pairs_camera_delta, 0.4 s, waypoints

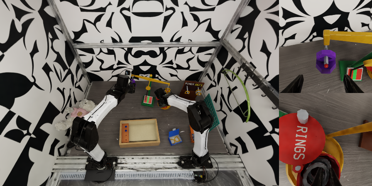R 219 84 1004, 27 14 95, 92 -33 -22, 9. L -73 -62 866, 20 -32 92, 97 18 -15, 64. Camera 903, 0 -62 -78

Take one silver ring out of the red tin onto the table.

R: position x=-27 y=-2 z=-61 rotation rx=+2.8 ry=-0.9 rz=+0.8 grip=-9 | L: position x=+0 y=+0 z=+0 grip=-1
